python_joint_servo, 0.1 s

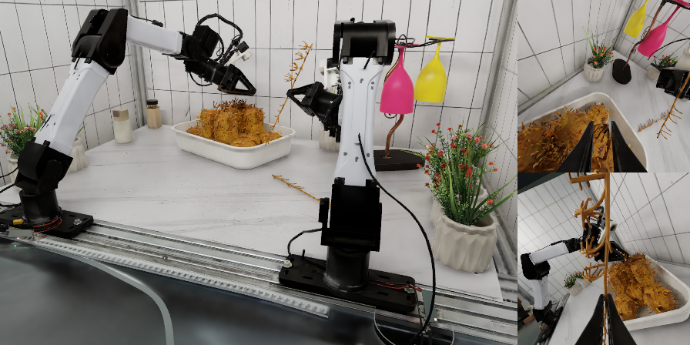R joints 7 120 59 80 -62 51, 445 -94 207, 33 94 13, 81 -21 -54, 3. L joints -13 129 115 -26 45 12, 542 56 190, 34 -81 -47, -81 -51 29, 20. Camera -503 -342 385, 87 31 -37, 34 -94 -1
right.servo_j([0.124, 2.096, 1.028, 1.400, -1.077, 0.890])
right.gripper.move(0.003)
left.servo_j([-0.219, 2.256, 2.004, -0.460, 0.783, 0.202])
left.gripper.move(0.020)

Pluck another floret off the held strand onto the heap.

right.servo_j([0.142, 2.149, 0.999, 1.380, -1.158, 0.848])
right.gripper.move(0.000)
left.servo_j([-0.156, 2.321, 2.078, -0.457, 0.767, 0.204])
left.gripper.move(0.000)
